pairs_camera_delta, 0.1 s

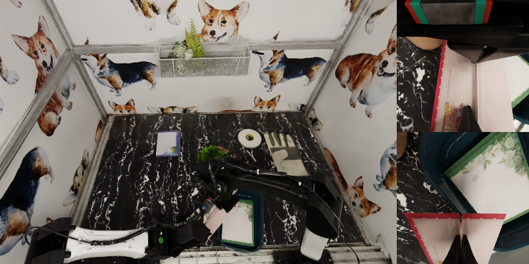R 83 271 789, 1 65 76, 72 52 -46, 2. L 20 314 764, 49 -5 87, 75 52 -40, 0. Camera 894, -1 -64 -77

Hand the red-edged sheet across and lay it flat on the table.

R: position x=+3 y=+0 z=+0 rotation rx=+0.0 ry=+0.6 rz=-0.3 grip=-2 | L: position x=+6 y=+6 z=-2 rotation rx=-1.5 ry=+1.7 rz=+1.4
